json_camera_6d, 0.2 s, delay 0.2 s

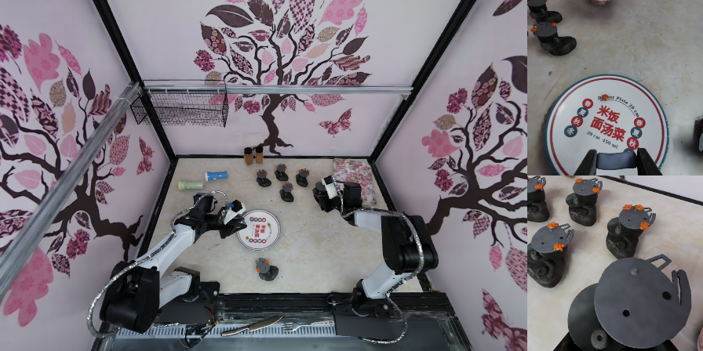R 266 93 975, -40 -20 89, 88 -35 32, 55. L -85 187 837, 80 15 58, 33 70 -64, 29. Camera 903, 1 -63 -78
{"right": {"position": [0.266, 0.093, 0.975], "rotation": [-0.252, -0.913, -0.321, 0.880, -0.354, 0.315], "gripper": 0.055}, "left": {"position": [-0.085, 0.187, 0.837], "rotation": [0.494, -0.703, -0.512, 0.329, 0.696, -0.638], "gripper": 0.029}}

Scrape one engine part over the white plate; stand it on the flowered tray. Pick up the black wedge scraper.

{"right": {"position": [0.384, 0.019, 1.035], "rotation": [-0.026, -0.958, -0.284, 0.998, -0.041, 0.047], "gripper": 0.014}, "left": {"position": [-0.085, 0.187, 0.838], "rotation": [0.496, -0.703, -0.510, 0.332, 0.696, -0.637], "gripper": 0.000}}
